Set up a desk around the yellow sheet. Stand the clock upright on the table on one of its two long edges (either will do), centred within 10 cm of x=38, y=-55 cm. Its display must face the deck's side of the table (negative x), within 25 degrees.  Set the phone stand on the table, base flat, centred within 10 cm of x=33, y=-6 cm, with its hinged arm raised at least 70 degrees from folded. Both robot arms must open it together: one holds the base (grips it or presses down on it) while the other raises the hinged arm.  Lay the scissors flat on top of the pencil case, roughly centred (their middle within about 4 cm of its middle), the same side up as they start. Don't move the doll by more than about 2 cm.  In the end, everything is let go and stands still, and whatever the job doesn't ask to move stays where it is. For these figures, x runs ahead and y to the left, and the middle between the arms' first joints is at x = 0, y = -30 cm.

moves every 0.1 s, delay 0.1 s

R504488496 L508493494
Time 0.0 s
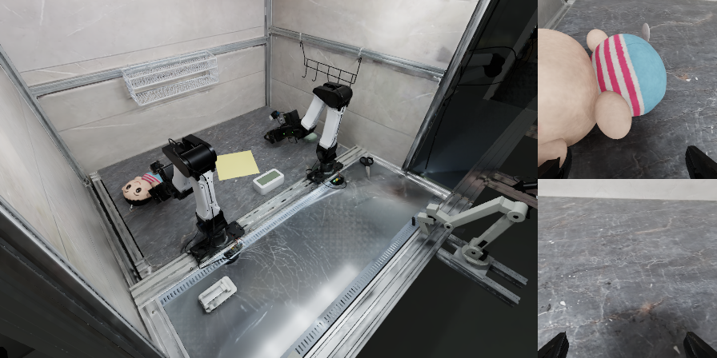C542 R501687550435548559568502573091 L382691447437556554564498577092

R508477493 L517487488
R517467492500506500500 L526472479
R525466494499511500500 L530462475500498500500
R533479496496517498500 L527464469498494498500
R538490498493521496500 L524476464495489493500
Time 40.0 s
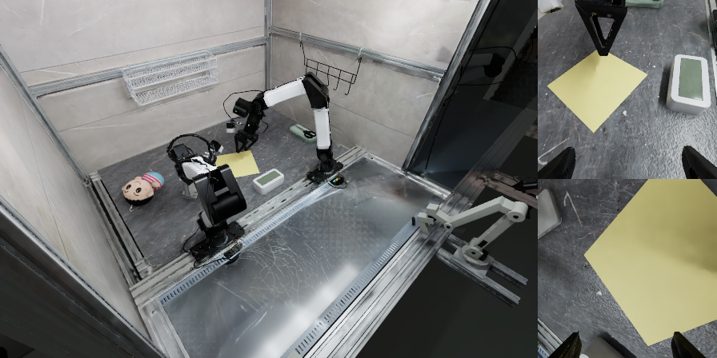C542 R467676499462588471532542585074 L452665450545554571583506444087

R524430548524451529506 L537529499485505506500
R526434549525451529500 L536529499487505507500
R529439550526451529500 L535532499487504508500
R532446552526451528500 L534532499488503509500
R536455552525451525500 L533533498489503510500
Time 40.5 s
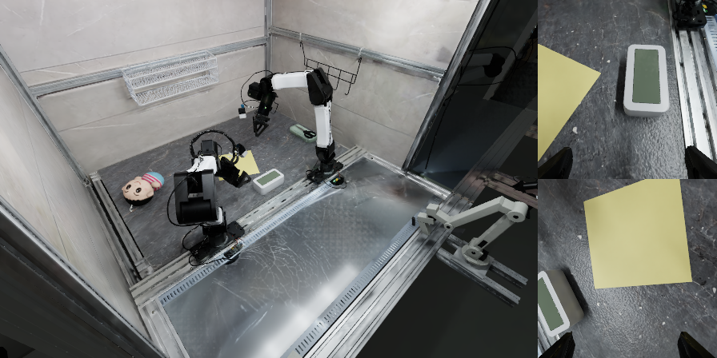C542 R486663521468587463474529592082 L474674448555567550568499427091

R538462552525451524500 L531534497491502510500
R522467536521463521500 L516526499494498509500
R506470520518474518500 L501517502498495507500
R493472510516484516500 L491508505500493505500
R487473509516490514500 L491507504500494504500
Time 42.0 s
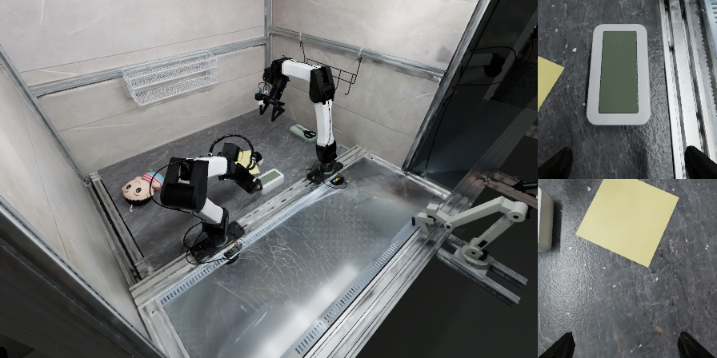C542 R495653535463587468434500575082 L482683448549576543566500425091

R502503498
R502503499
R502503499
R502503498
R502503499
R501502499
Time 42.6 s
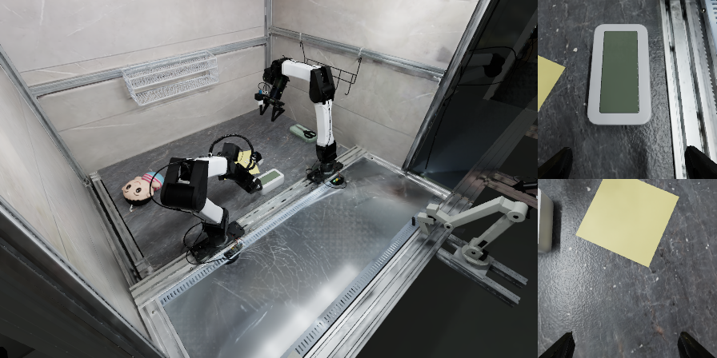C542 R495653534464587467435501576082 L482683448549576543566500425091

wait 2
L502502503
L504505507
L507509513
L510513516
L513515518
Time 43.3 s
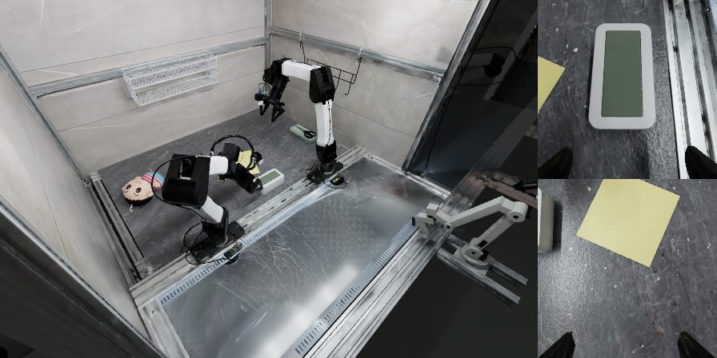C542 R495653534464587467435501576082 L483686450548577542566499425091

L515514520501501499500
L517516521
L517517521
L519517522504499500500
L520518524504499500500
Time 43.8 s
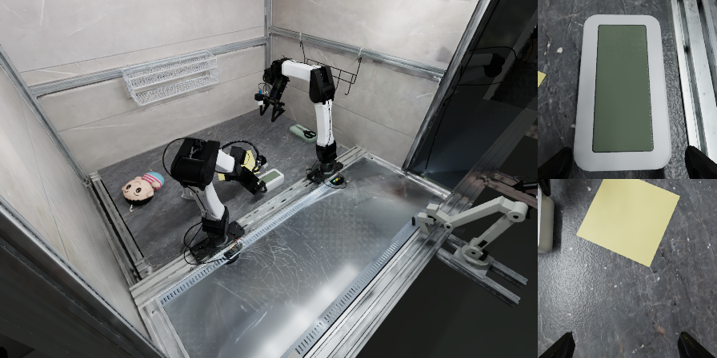C542 R495653534464587467435501576082 L488695455550577539564497424091

L515511519504498500500
L509503515504498500500
L505494513505498499500
L504495510504499500500
L503497507
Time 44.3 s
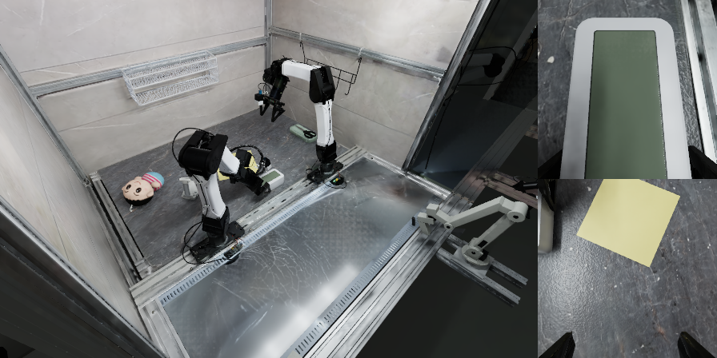C542 R495653534464587467435501576082 L491698458550576541565499424091

L503498505
L503498504
L502499503
L501499503
L501499502
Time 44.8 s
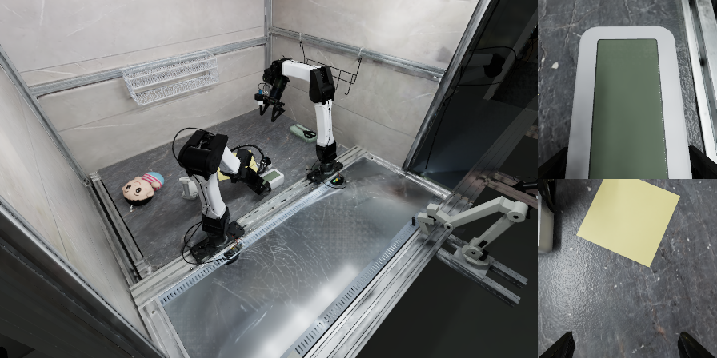C542 R495653534464587467435501576082 L492698459549576543565500424091

hold
hold
hold
hold
hold
L500501499499500500460
